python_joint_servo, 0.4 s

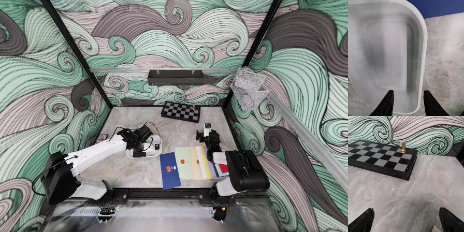R joints 3 90 21 48 -1 -3, 391 -281 104, 94 7 -34, 8 -100 4, 91. L joints -39 87 63 -60 -5 46, 226 137 110, 15 0 -99, -99 -8 -15, 43. Camera -59 -63 801, 65 0 -76, 0 -100 0
right.servo_j([0.050, 1.578, 0.373, 0.846, -0.013, -0.048])
right.gripper.move(0.091)
left.servo_j([-0.685, 1.516, 1.103, -1.046, -0.094, 0.798])
left.gripper.move(0.043)

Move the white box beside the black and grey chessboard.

left.servo_j([-0.686, 1.515, 1.107, -1.078, -0.080, 0.807])
left.gripper.move(0.042)
